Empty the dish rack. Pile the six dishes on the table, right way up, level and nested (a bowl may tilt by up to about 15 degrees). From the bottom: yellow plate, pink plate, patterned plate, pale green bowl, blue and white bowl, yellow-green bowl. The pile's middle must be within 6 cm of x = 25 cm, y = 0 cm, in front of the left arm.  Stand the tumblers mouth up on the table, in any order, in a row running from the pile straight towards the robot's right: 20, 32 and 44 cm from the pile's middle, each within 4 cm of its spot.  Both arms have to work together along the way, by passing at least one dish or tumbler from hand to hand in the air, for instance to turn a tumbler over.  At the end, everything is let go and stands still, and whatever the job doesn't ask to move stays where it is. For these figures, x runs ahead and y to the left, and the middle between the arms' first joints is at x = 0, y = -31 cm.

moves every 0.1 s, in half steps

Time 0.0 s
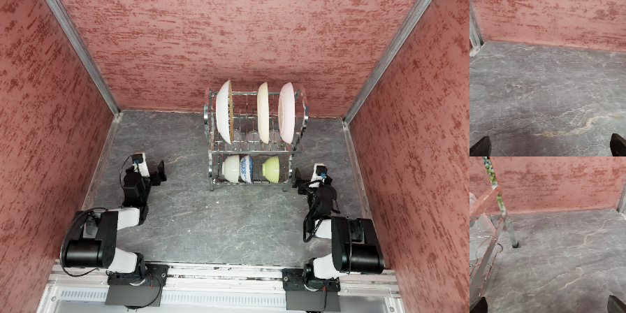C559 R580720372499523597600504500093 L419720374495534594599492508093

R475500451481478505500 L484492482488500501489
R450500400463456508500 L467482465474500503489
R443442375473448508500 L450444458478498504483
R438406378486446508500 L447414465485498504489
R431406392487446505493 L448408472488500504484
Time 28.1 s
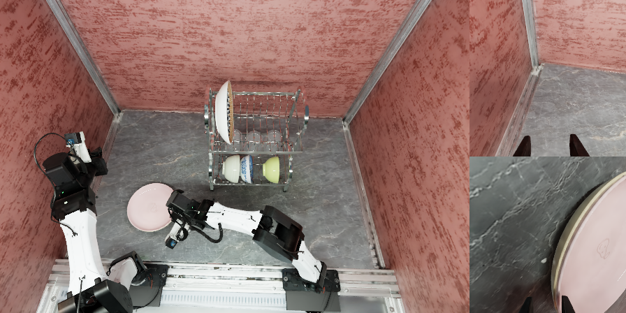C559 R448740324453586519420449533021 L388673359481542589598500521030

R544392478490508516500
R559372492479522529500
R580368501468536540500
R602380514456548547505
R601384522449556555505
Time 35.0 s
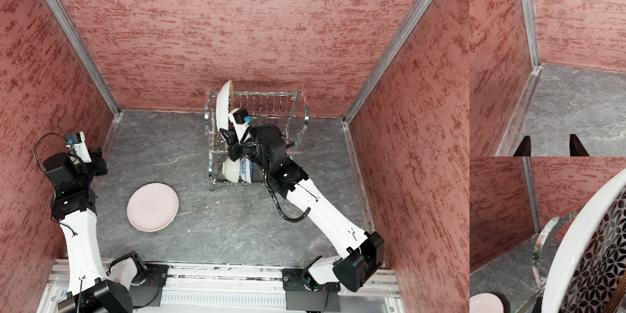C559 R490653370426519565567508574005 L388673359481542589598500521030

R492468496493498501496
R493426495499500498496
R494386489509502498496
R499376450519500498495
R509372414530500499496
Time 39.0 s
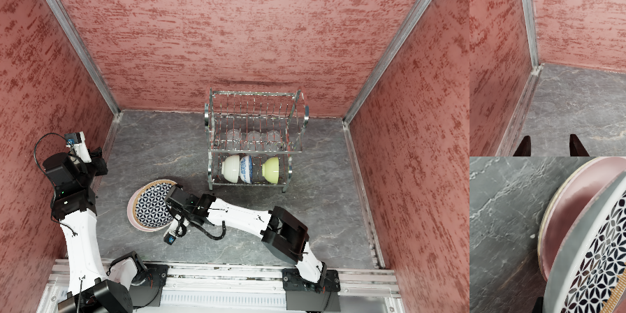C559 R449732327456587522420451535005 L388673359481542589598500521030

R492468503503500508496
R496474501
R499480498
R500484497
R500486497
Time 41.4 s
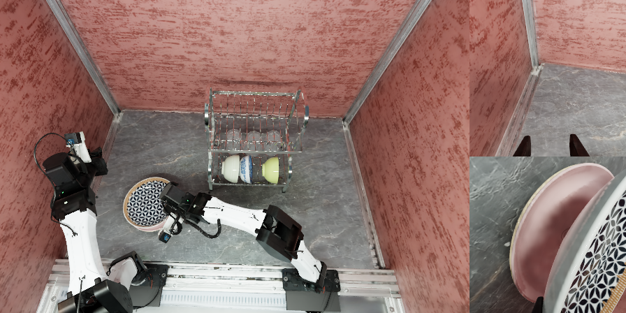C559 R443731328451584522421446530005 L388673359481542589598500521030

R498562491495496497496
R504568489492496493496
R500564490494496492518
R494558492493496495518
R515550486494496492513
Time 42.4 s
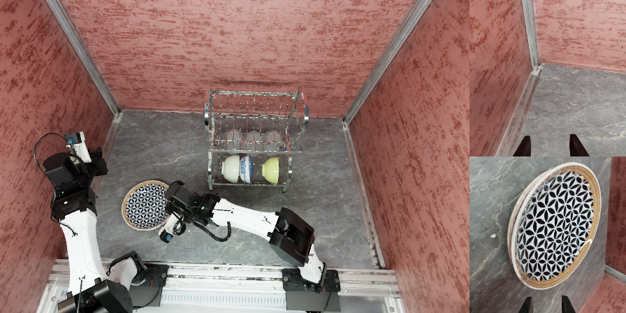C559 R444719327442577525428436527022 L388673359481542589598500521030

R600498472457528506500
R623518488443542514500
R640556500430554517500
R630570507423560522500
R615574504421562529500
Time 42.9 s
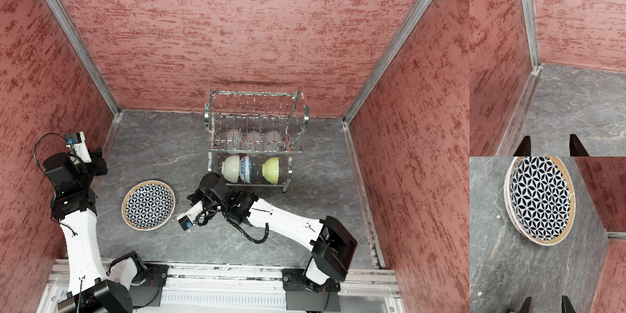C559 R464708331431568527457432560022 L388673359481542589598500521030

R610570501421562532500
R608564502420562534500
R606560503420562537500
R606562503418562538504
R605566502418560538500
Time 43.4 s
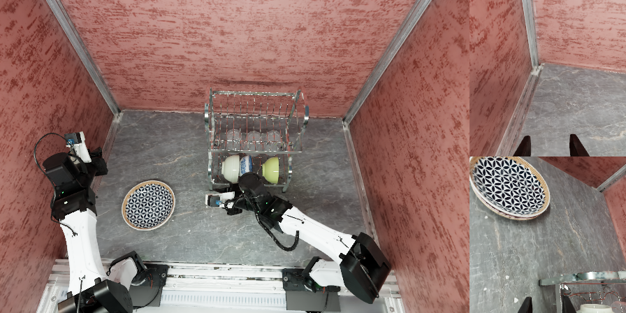C559 R485704337424554536507452588024 L388673359481542589598500521030

R605570502417560540500
R604570500417560540500
R602572501415562541500
R602574501415562541500
R599570506422558540500
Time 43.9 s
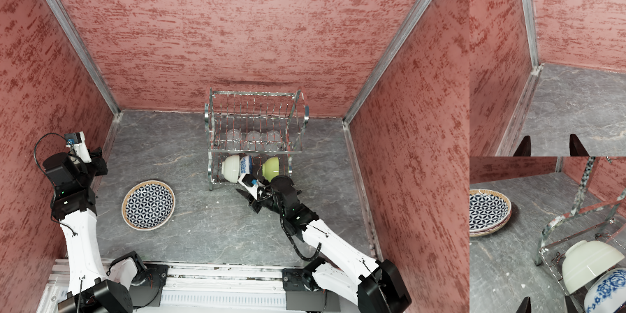C559 R507700343425541551553492584025 L388673359481542589598500521030

R597568510431554539500
R560578509443538524500
R525590506453522514500
R493608501456508502500
R484622500458502495500
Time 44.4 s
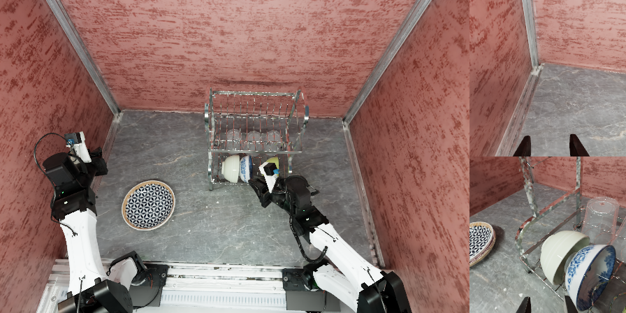C559 R516698349429534561568515572025 L388673359481542589598500521030

R489616493463500491500
R496600488469500489500
R502586486473502491500
R503586485473500491500
R505588484471502489500
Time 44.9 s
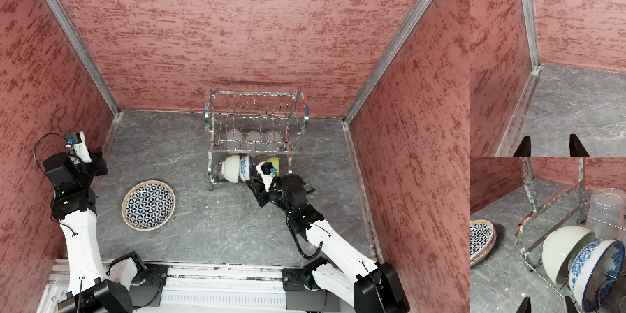C559 R514701350428536559568519571025 L388673359481542589598500521030

R505590484473502488500
R506586482473500488500
R507566487480500490500
R505534491488500494500
R503512495
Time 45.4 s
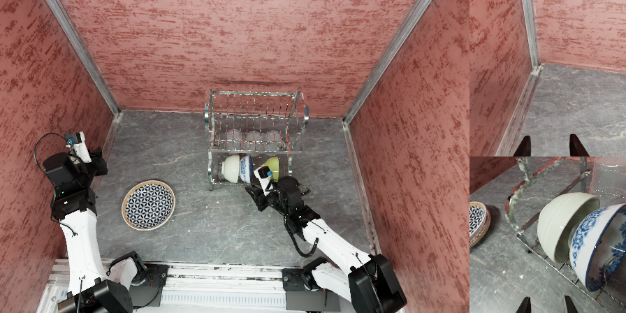C559 R514712347430546555569523569025 L388673359481542589598500521030

R503506498
hold
hold
hold
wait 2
R485496514505498506500
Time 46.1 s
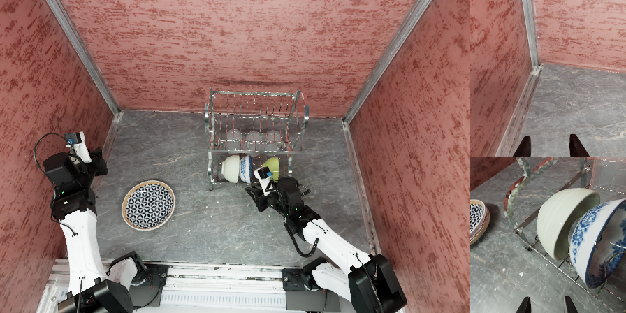C559 R515713347430547554569524568025 L388673359481542589598500521030

R472494529508498514500
R462506540507498515500
R461510541507498515500
R458502538507498512500
R454492536509496511500
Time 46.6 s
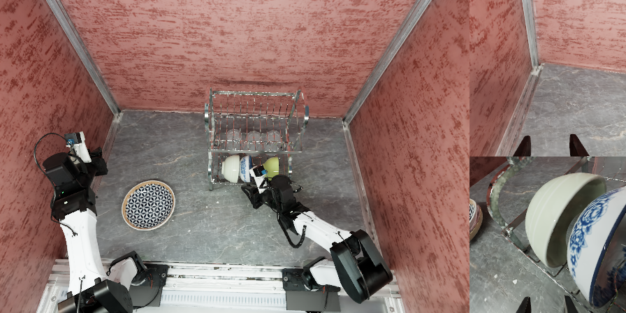C559 R510722352429548553569528567025 L388673359481542589598500521030

R457482533511496511500
R460472536513498510500
R466468534513500510500
R467468533512500509500
R472472532512502509500
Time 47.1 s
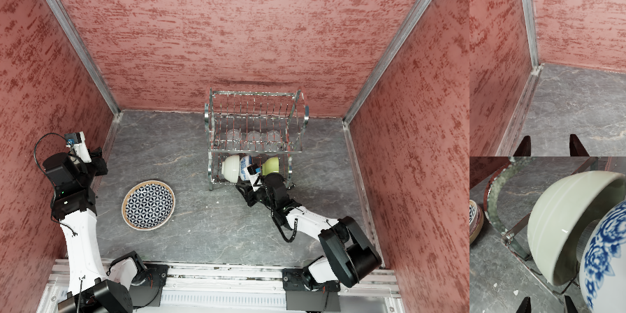C559 R505724355428546551567529568025 L388673359481542589598500521030

R475474530511502507500
R478476527511502504500
R478476527511502504500
R481474525511502504500
R484476522509502505500
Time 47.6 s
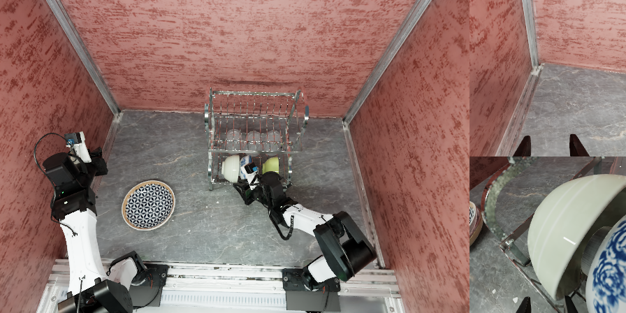C559 R503725356427546551567529569025 L388673359481542589598500521030

R488474520509502505500
R489474521509502505500
R489474521509502505500
R489474519509502505500
R492476516508502504500
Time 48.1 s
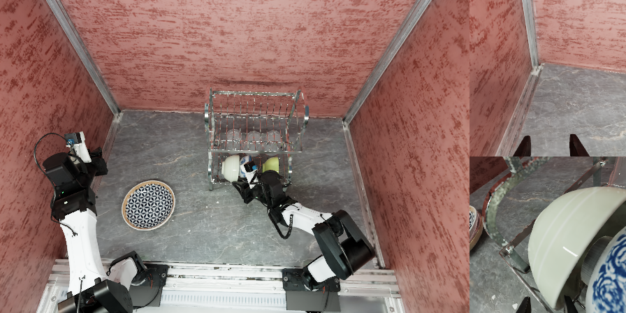C559 R502723358427544552566528569025 L388673359481542589598500521030

R495484509505502503500
R497492505
hold
hold
hold
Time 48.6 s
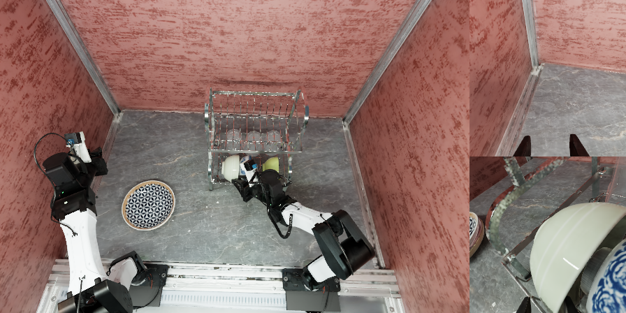C559 R502721359427542554567528569025 L388673359481542589598500521030

R500500500499500498475
R500500500499500498475
R499502498499498498490
R502502499499500498490
R502502499499500498490
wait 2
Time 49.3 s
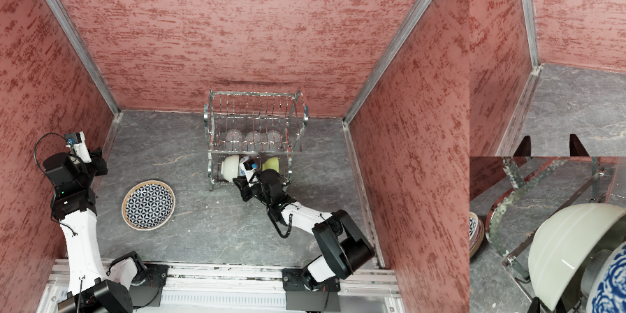C559 R501721359427542554567528569011 L388673359481542589598500521030

R497486500504498515490
R494470502506498531490
R492470503508498539490
R494470499508498542491
R494472499508498542491
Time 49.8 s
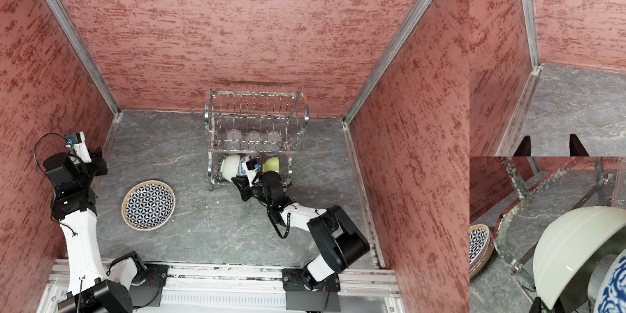C559 R500719360422531554562537569009 L388673359481542589598500521030

R496472498506500541492
R494474499507500538493
R494474499506500536493
R494480499505500532494
R493486498503502530494
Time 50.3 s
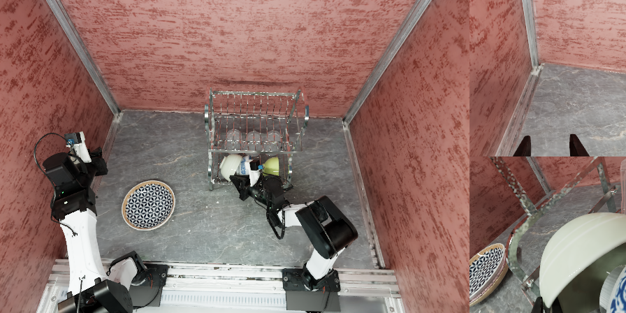C559 R497717361418516555555547569006 L388673359481542589598500521030

R490490497501502524495
R489494499499504518495
R476488496498502514495
R466480496499502511496
R463474498497500510496
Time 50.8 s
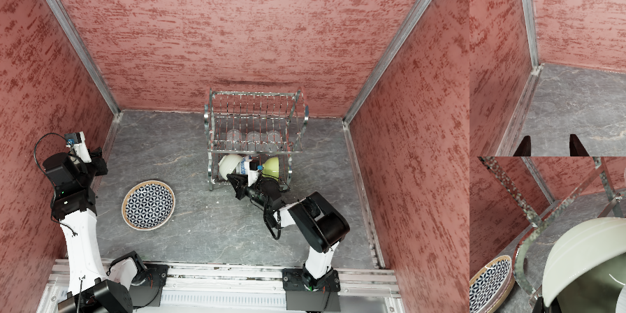C559 R494715362418509557552552567005 L388673359481542589598500521030

R462470497498498507496
R468454497498496504496
R472434497502496503496
R480406490508494507496
R484380490516494510496
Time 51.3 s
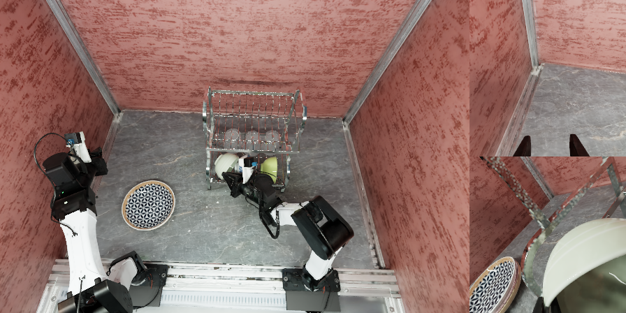C559 R490712362418514556554555564004 L388673359481542589598500521030

R489392493520496512496
R495412497520496512496
R495438497517496509497
R496450495515496509497
R496444495517496509497
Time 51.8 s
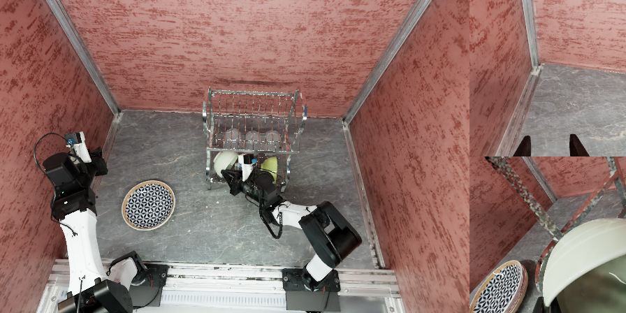C559 R489707362418513556553555564004 L388673359481542589598500521030

R495438497519496511496
R495438497519498511497
R496444498519498511497
R497458500515498509497
R497476500509500505497
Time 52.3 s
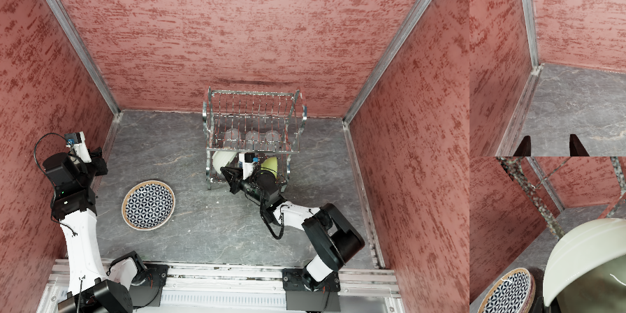C559 R489700361417506555550553569004 L388673359481542589598500521030

R498490501
hold
hold
hold
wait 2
R508520478494506492497 L536514482487518505500
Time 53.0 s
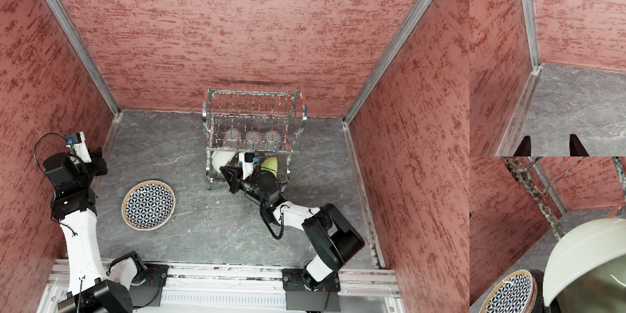C559 R488699361417504555549552570004 L389673359481542589598500521030

R516536455488510484497 L570528463473536508500
R515548402490504465497 L593528450469548512500
R515568364491496446497 L605514446470552513500
R517568370503488426497 L606506448473552514500
R526566396515484415497 L603508447473552514500
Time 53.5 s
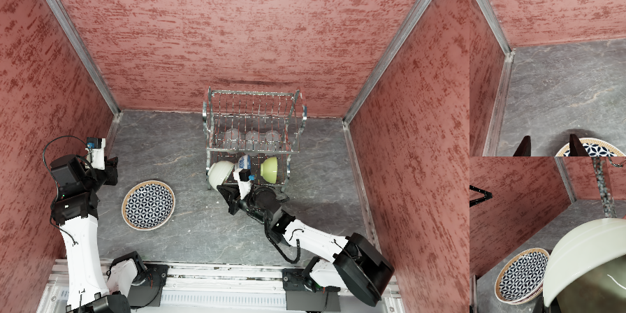C559 R486694338414514550551539577004 L404676353500555584600508495030

R529570427525484405497 L599512445470550513500
R526572442528482399497 L595516443470548513500
R515574461531478397497 L595514443470548513500
R510576474533476396497 L592516443470548513500
R514586489532478394497 L590516443468546515500
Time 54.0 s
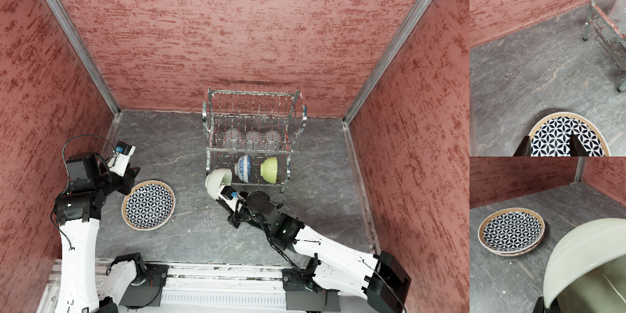C559 R486695328421541545546492588004 L424675345521567572592513462030

R513596495532480391497 L584520445467544516500
R515602496531480390497 L581520444467544516500
R519598495532480389497 L578520444467542516500
R520588497533480390497 L580520443468542517500
R524580499535480392497 L578518441468542517500
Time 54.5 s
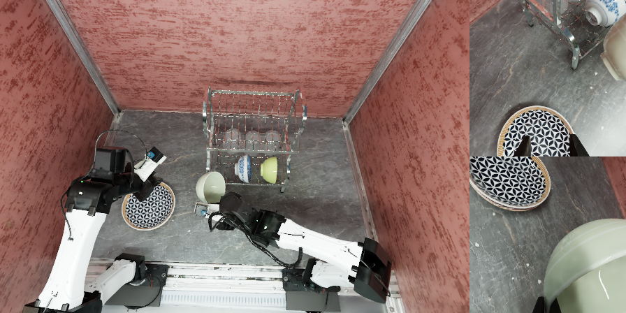C559 R482703326443567547515452586004 L444677338535579551573511433030

R526578500535480392497 L579514451472542517500
R530578502536480390497 L580508463478540514500
R531576501538482389497 L556514477484528512500
R536572500539482388497 L529524488489514509500
R526570497537482398497 L505532491491504507500
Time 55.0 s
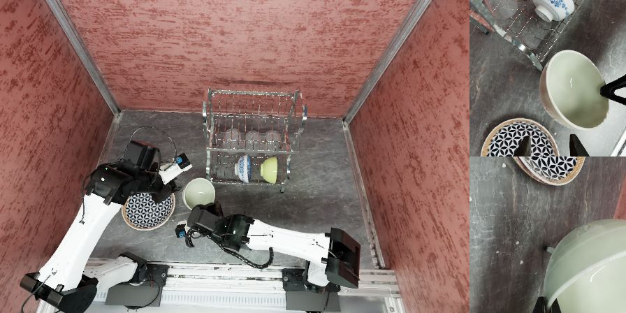C559 R477710324470576557470435570004 L458678334540585535556508418030

R519570495535484405497 L501538492491500507500
R530558502523494426497 L499536493492500506500
R545546508517502444497 L499526493494500505500
R559534514511508459497 L498516497495500504500
R559530517509510465497 L498514494
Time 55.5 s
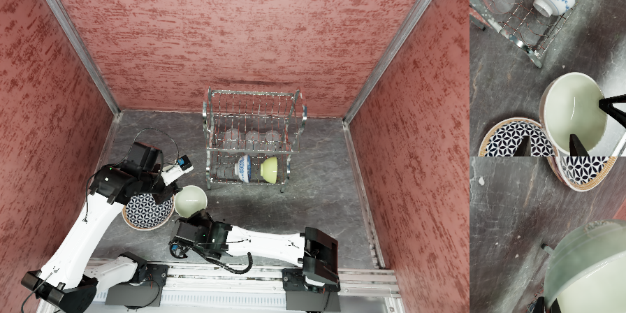C559 R474714322481575563449438559004 L458681334538586534556508417030

R555530515507510469497 L498514494495500504500
R554530514507510469497 L497514492495498504500
R550530512505510471497 L498512494494498502500
R545530508503508475497 L496510495
R534526504500506480497 L498504497
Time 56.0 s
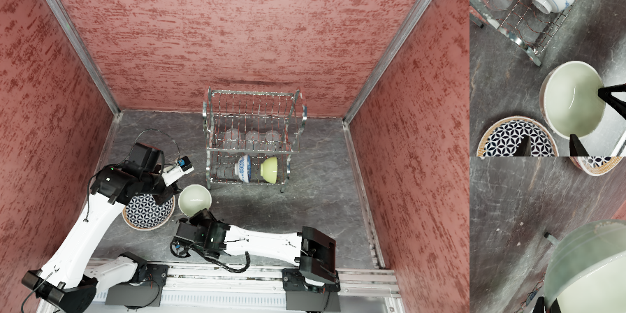C559 R478716324490574566444441558004 L458682334538586533556508417030

R524516499499504488497 L498504497
R516510498498502494497 L498504497
R509508498 L498504497
R506506498 L499504496
R503506498 L499502496
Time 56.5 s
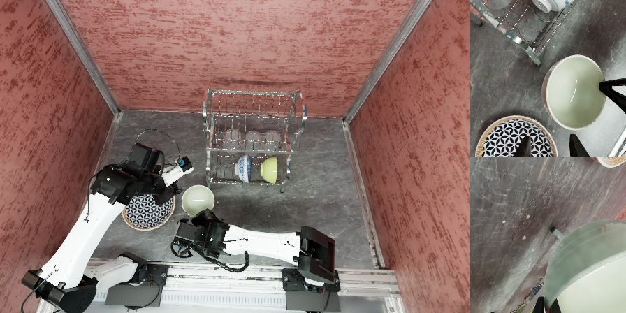C559 R481717324494575566443443559004 L458682334537587533556507418030

R503504498
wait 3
R497496500
R497496500
R497496500
R497496500
R497496500
R497496500
R497496500 L517518528525496506500
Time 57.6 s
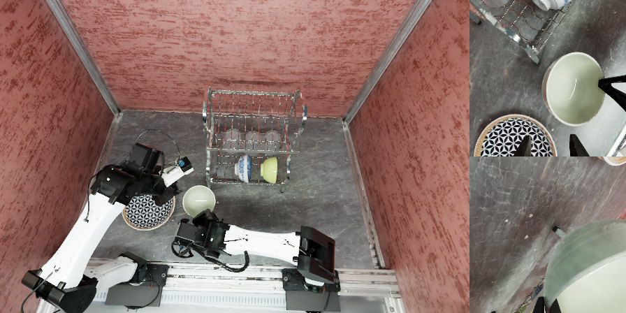C559 R482718324495575566443444560004 L458683334537587533556507418030

R496496498 L532538554550492512500
R496498498 L539558550555494515500
R496498498 L539552550553494512500
R496498498 L532530554545492506500
R496498498 L526518553535492503500
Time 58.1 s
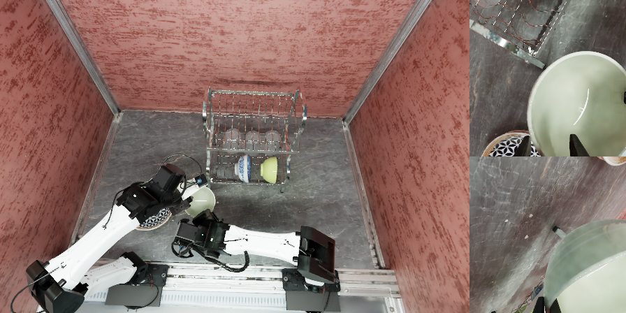C559 R482718324495575566443444560004 L465699335528584546550528418030

R496498498 L518504552527492499500
R496496498 L516502546520492497500
R497498500 L511504537513494497500
R499498498 L508504529510494497500
L506498523509496498492
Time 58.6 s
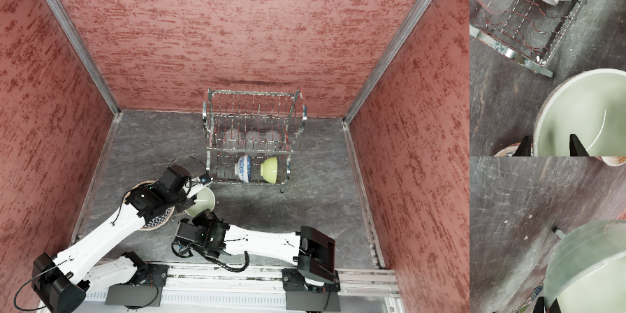C559 R481718324494575566443443560004 L467702339528582551551532420028

L504494518509496498492
L502492516509496498495
L503492513509496498500
L501492514509496498500
L501492514508496497500
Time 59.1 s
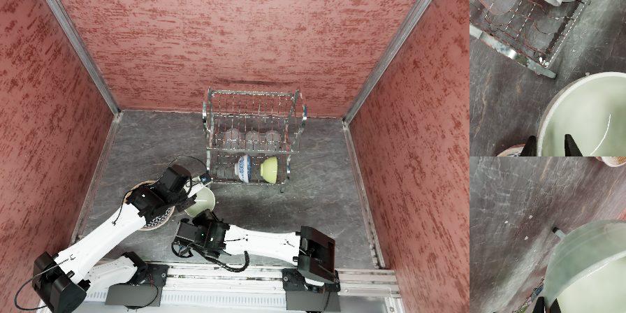C559 R481718324494575566443444560004 L467702340527581552552533421022

L501492512506498498477
L502494509504498499478
L503498500502500499492
R504500499 L505500496500504500494
R504500499 L505500496500504500494
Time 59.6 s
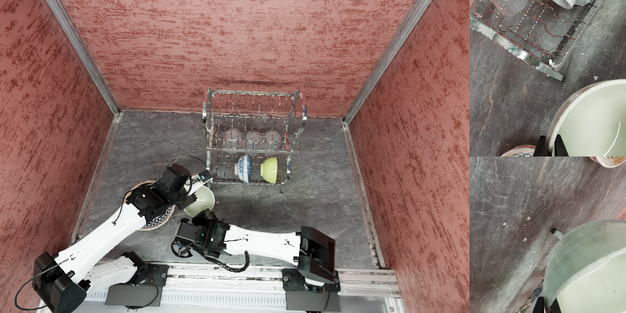C559 R481718324493575566444442560005 L466701342525579556555535424006

R504500499 L503500495500504500494
R504500499500500497518 L503500495
R504500499500500497518 L503500495
R503502500500500497514 L502498496
R503510500 L500492503
R503510500 L501492504
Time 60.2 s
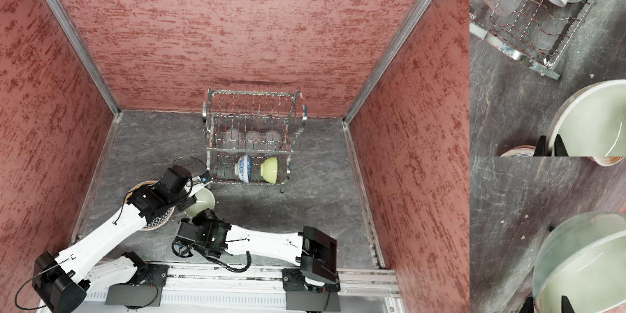C559 R481716324493575566444442559021 L467703341526580554553535423006

R502510499 L501492504
R495488474492502506500 L501492504
R489468447487502515500 L501492504
R516464465476514537500 L451496495474512490495
R548470490463524557500 L401502486445526482495
R580484521455534569500 L356512501440520478495
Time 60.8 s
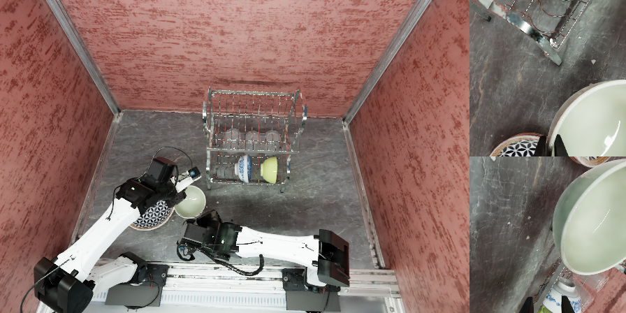C559 R486710321485578561458439567021 L454703344529586543556522420006

R585498538448538573500 L357526505447520478495
R566506532449534578505 L375554496454520477495
R551508526447528582505 L379568495459516476495
R545502526448526583500 L404556497470514478495
R541494526449526588500 L424540501480512480495
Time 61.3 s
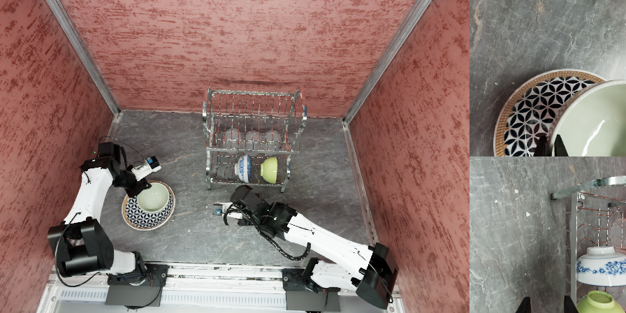C559 R508710332467582547506452587025 L422716349534592521559496420006

R538488529453526590500 L455522494488512481495
R538486529453524590500 L470512488489508483495
R540484535456524590500 L491504482490506485495
R542480538459524590500 L507498479489504486495
R545484541467524581506 L517496479489504486495
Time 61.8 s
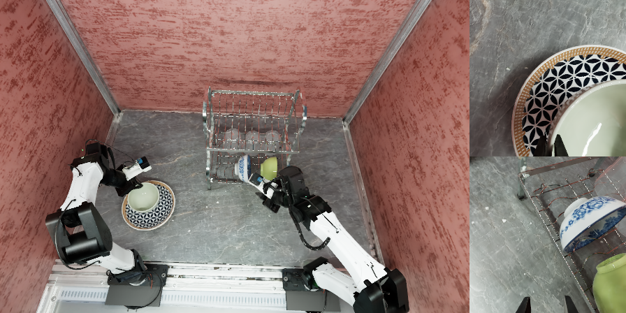C559 R525710343445571544550486585027 L414719351536591520556496418006

R547486544474524574506 L520496480489502486495
R513492533483512556500 L520496480489502486495
R483502524489502541500 L520496480488500484495
R455514507491490527500 L516496482489500486495
R451520503492486522500 L513498485490500490495
